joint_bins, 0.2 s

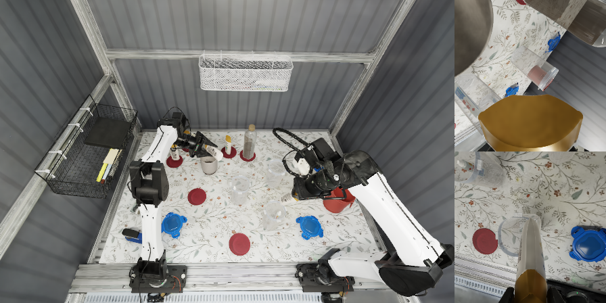R joints 31 73 91 -90 -3 23, 194 -179 275, 21 20 -96, 17 -97 -17, 25. L joints -5 129 121 -73 60 -42, 446 116 197, -1 -87 -49, 52 -42 74, 41. Camera -125 66 893, 63 -2 -78, -1 -100 1

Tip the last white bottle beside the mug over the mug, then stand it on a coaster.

128 128 128 127 128 128 38 128 128 127 128 129 128 77
